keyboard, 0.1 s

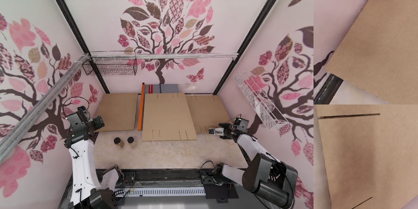R 469 715 352, 4 80 60, -2 -60 80, 58. L -397 553 320, -36 66 66, 88 0 48, 75. Camera 800, -1 77 64, 100 1 0

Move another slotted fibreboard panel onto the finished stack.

R> d4 r15 w3 i3 l1
